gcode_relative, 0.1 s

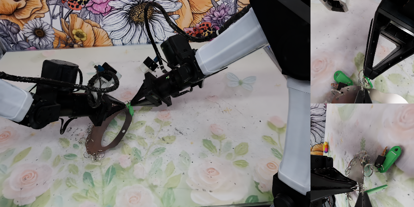R 320 0 67, 5 83 -55, 26 -55 -80, 1. L 310 43 65, 42 -75 -51, -85 -52 6, 2. Camera -137 -39 512, 71 -3 -71, -6 -100 -2

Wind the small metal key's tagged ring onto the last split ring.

T1 G91 G1 X-1.4 Y0.9 Z-0.1 A0.6 B0.4 C1.4 S0.0
T2 G91 G1 X-0.1 Y-0.3 Z0.3 A0.0 B0.0 C0.0 S0.0
